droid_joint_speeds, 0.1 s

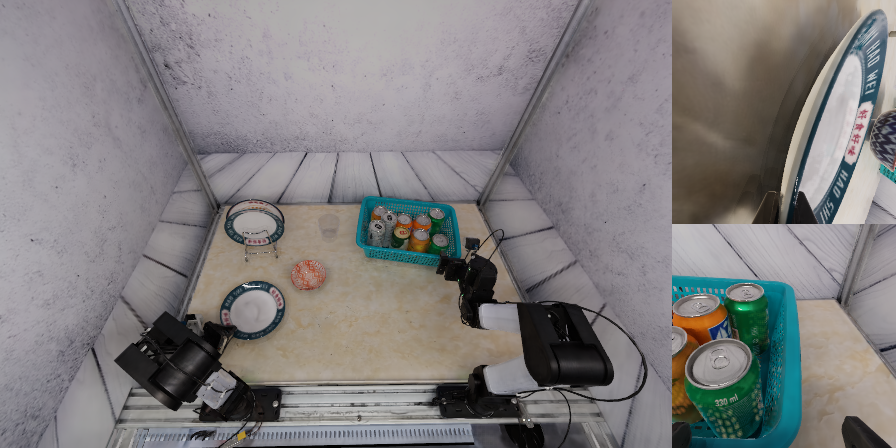R joints -2 83 20 46 5 1, 384 -334 130, 95 -13 -29, -13 -99 0, 88. L joints 58 82 22 -30 49 5, 191 374 26, 64 -41 -65, 50 -41 76, 6. Camera -139 55 875, 67 0 -75, -1 -100 -1

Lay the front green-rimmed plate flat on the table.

[0.00, 0.00, 0.00, 0.00, 0.00, 0.00, 0.00, 0.00, 0.10, -0.03, 0.11, 0.05, -0.02, 1.00]
